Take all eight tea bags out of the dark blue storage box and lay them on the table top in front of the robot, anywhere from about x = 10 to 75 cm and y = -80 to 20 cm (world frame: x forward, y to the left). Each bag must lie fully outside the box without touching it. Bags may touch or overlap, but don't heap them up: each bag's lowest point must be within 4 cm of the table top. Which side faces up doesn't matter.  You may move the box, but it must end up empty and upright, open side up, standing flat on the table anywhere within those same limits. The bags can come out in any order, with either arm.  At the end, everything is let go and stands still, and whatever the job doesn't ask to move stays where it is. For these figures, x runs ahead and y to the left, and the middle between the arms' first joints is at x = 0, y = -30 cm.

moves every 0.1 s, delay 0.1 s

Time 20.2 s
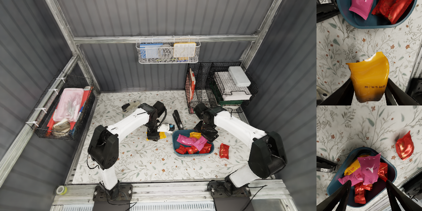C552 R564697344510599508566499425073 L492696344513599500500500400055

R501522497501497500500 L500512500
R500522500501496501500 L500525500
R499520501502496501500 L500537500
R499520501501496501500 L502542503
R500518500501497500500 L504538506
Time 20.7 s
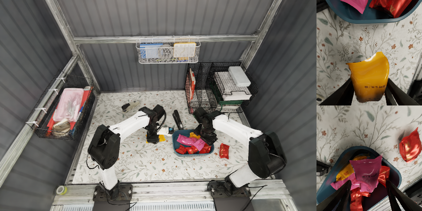C552 R564703342510599508567499426073 L491703342512599498500498400055

R500519501 L505540508
R500521500 L505545508
R500522499 L504542506
R501523499 L503536505
R500516500500498500460 L503522505500500500519
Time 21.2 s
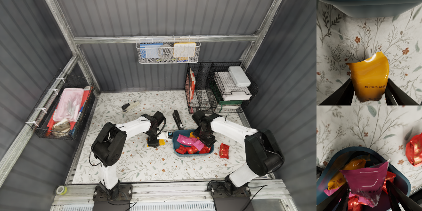C552 R564710342511599508567499426073 L491716342513599499501499400055

R500511500500498500460 L503514505500500500519
R501506500501498500460 L502510503499500500517
R501505498500498500460 L500510501
R502505498500498500460 L499511500
R502505497500498500460 L499511499
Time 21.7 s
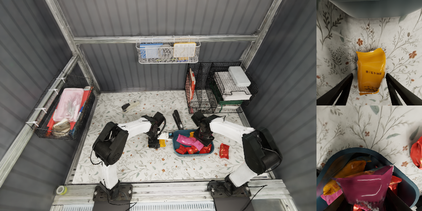C552 R564712343510599509568499426048 L492718344515599502501502400072

R502495497 L500511498497501502500
R502485496 L500511497497501502500
R507467500499499500490 L500492497497501502500
R510451506500501501490 L500473498497500502500
R519453514501502501490 L508460499499501501500
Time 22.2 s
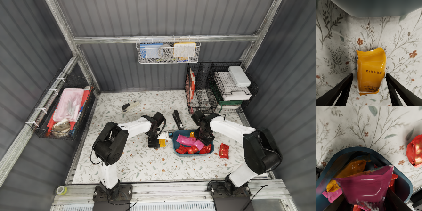C552 R564708344511599508568498426048 L492718344514599501501501400072

R529464515500504500490 L517453501502502500500
R536477514498504499490 L521452500504503500500
R526487507497502499490 L515467496502502501500
R524495511497501500490 L520480497502501503500
R526502515497501500490 L527488498502500503500
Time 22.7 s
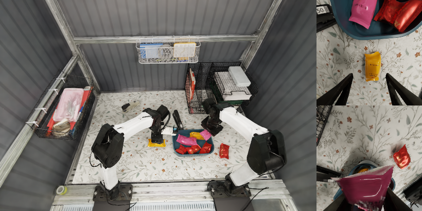C552 R574694352511599510561501421048 L499702345517599504497504400072

R530504522498502500490 L539489503504501503500
R524502518 L533496503503500503500
R522501519500501502490 L531506503502500504500
R523501522500501502490 L531509503502499505500
R528502527500502502490 L540508507504499504500
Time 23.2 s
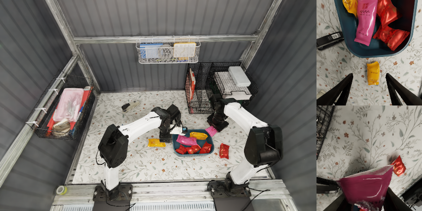C552 R585695359513599507557498418048 L512697345517598509493510401072

R523503521 L535507506503499503500
R522503519500501502490 L535507504503500503500
R520502519500501502490 L532508505503499503500
R521501521501502502490 L533508506504499503500
R521502518 L530509504504499503500
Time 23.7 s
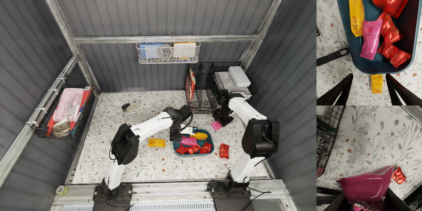C552 R594696367513599506552498415048 L526697347518597513491515402072

R514503511500501502490 L521510502502499504500
R511502509 L517509502502499504500
R509502508499500502490 L515509503502499504500
R509502508 L515510503502499504500
R509502507500500502490 L514510501501499503500
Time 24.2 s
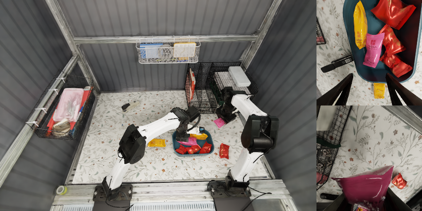C552 R600696372514599506550499413048 L534697347518597516490518402072

R508503504499500502490 L512511501501499503500
R507502504 L511511501501499503500
R507502506500500502490 L512510501501499503500
R507503505 L513511501501499503500
R506502503 L510511500501499503500
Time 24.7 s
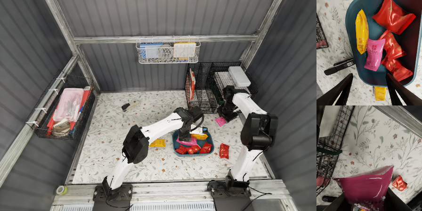C552 R603697374514599506548498413048 L538697348519597518489520403072

R504502502 L506511500501499503500
R502502502 L504511500500499503500
R501502501 L504511501500499503500
R501502501 L504511501500499503500
R501502501 L504511501500499503500
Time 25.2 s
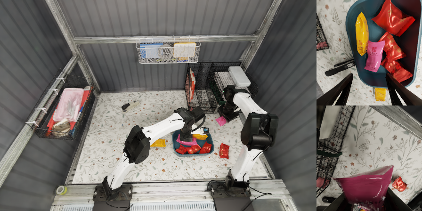C552 R603697375514599506548498412048 L539697348518597518489520403072

R501502501 L504511501500499503500
R501502501 L504511501500499503500
R501502501 L504511501501499503500
R501501501 L504512501501499503500
L504512501
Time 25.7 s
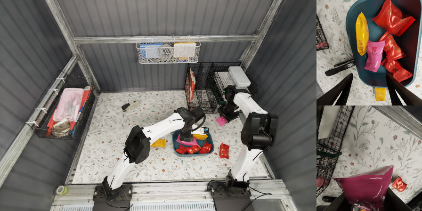C552 R604697375513599505549498413048 L539697348518597518489520403072

L504512500
L504512500
L504512500
L504510500
L503507501
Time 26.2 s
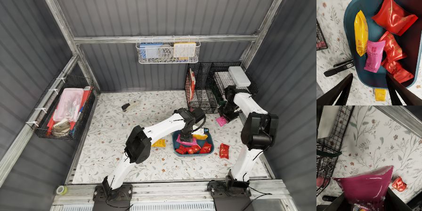C552 R603697375512599505549499413048 L539698347516597518488520403072

L503505501
L504505501
L503505501
L503505501
L503505501
L503505501
L503505501
L503505501
L503505501
L502510501500500501500
L500514502500502500500
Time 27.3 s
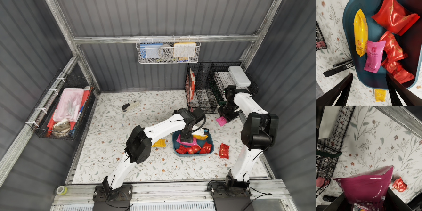C552 R604697375512599506549499413048 L539699348516597518488520403072

L499519502500504501500
L498523502500505501500
L501520502500506500500
L503519502500506499500
L503518502500506498500
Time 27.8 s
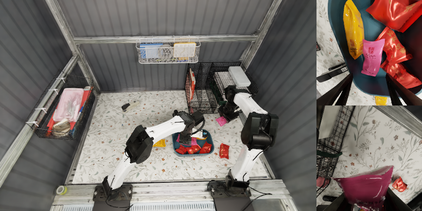C552 R604697375512599506549499413048 L538705347514597517484519403072

L502520502500506499500
R500512500 L501521502500504499500
R500523500 L502519504500503499500
R500538499 L501520504
R500549496 L501520503
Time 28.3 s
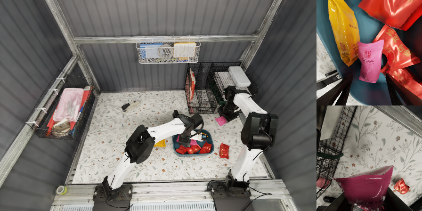C552 R604700376512599507549500413048 L539710347516597517480520404072

R500542498 L499521502
R500539500 L499522502
R500536502 L499524502
R500533500 L499526502
R500530499 L499527501
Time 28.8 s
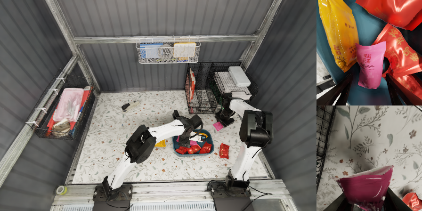C552 R604716375512599506549499413048 L539715347517597517479521404072

R500519499500501500519 L499522501499500500460
R500511498500501500519 L498516501499500500460
R499507496499501500517 L499512501499500500460
R499507494 L498511501498501500460
R499507492 L497511500498501501460
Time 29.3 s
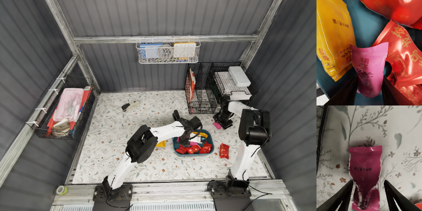C552 R604719377512599507549501413066 L539718347517597518480521404045

R499507492 L497511500498501501460
R499507492 L497501500
R499507492 L497491500
R499507492 L497476500498498501490
R499506493 L498461502499496500490
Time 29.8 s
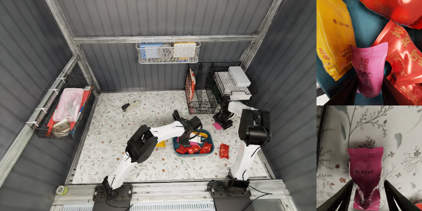C552 R604719376512599507549500413066 L539717347517597517479520404045

R499504495 L498458502499495500490
R499483497 L485454506499490500490
R499463498 L471449510498485501490
R493450495501503500485 L459458516499483501490
R486442495504505500485 L454463522500483500490
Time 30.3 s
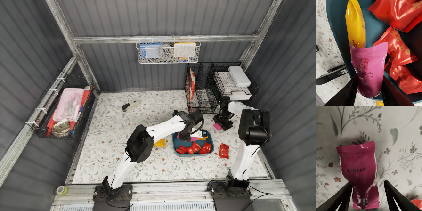C552 R603718374512599503548497412063 L537705349515598516487518403045

R481439489505508500492 L453471522502484499490
R483451491504506500500 L465482513501489500490
R477463487504507500500 L468490511501490500490
R472473482504509500500 L468493513501489500490
R464476476504510500500 L463494516501488499490
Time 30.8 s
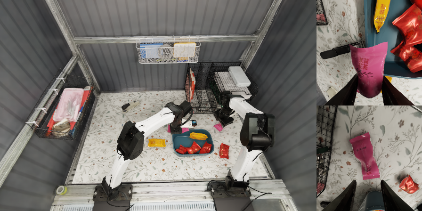C552 R596704371511599505540500408052 L521700357510598517504517402045

R471479479504508500500 L469490517503489498490
R472482479504509500500 L470488519504489498490
R472486478505511500500 L471488519505490497490
R467489474504512500500 L467489520504489498490
R472487480505509499500 L472489517504490498490
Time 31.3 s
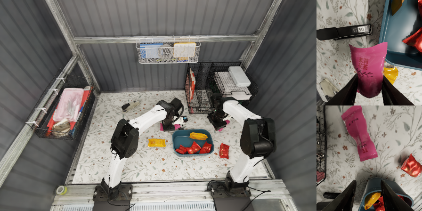C552 R584702363511599505532502405052 L510700362507598518516517403045

R473486482506510499500 L475489516504491498490
R475488482506511499500 L480490511504493498490
R474489480506511499500 L482490510503493498490
R476488483506509500500 L483489510504494498490
R486488489505508500500 L487489509504495498490
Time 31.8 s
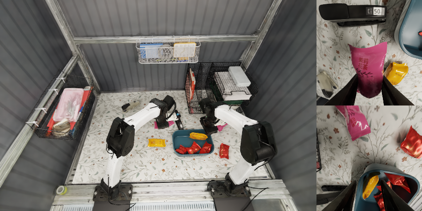C552 R571702356511599507524504403052 L501701367505598519526517405045

R490488492505507500500 L491489505503497498490
R491489492504506499500 L495488503503498498490
R490489491504505499500 L497488502503498498490
R491489491504504499500 L497489502503498498490
R494489491504503499500 L497489502503498498490
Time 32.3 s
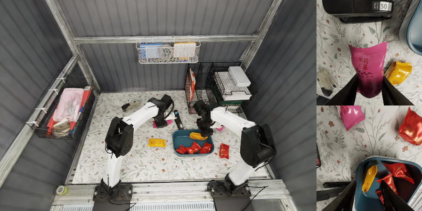C552 R565702353512599508516506402052 L499701368505598520528518406045

R496489492503503499500 L497489502503498498490
R495489492503502499500 L497488502503498498490
R495489492503502499500 L497488502503498498490
R497489493503501499500 L497489502503499499490
R500489495503501499500 L497492502
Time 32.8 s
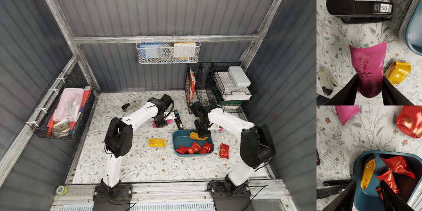C552 R561702351512599509513507401052 L499700368506598521528518406045

R503489496 L497494502
R503489496 L497495502
R503489496 L497495502
R503489496 L497495502
R503489496 L497495502
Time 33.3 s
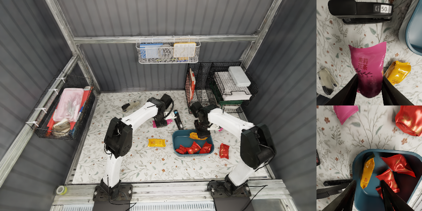C552 R561702351512599509512508401052 L499699369506598521529518406045

R503489496 L497495502
R502490497 L497495502
R502493497 L498495501
R502494497 L499497501
R501494497
